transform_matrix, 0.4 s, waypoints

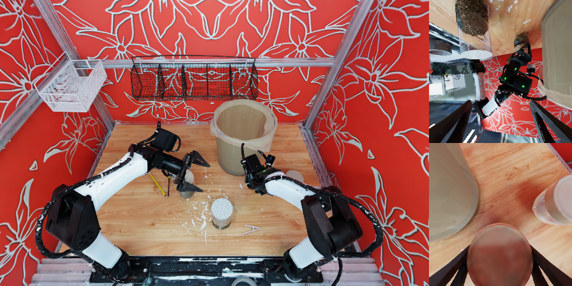R 329 -240 70, 49 -29 -82, -50 -87 1, 81. L 256 11 229, -17 -89 -43, 96 -24 13, 96. Camera -122 -34 865, 65 0 -76, 0 -100 -1
right matrix: 0.714 -0.499 0.491 0.329 -0.408 -0.866 -0.288 -0.240 0.569 0.006 -0.822 0.070; gripper: 0.081
left matrix: 0.218 0.961 -0.167 0.256 0.395 -0.244 -0.886 0.011 -0.892 0.127 -0.433 0.229; gripper: 0.096

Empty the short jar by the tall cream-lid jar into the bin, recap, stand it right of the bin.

right matrix: 0.700 -0.514 0.496 0.324 -0.426 -0.858 -0.287 -0.236 0.573 -0.011 -0.820 0.089; gripper: 0.058
left matrix: 0.218 0.961 -0.168 0.256 0.395 -0.244 -0.886 0.011 -0.892 0.127 -0.433 0.229; gripper: 0.097
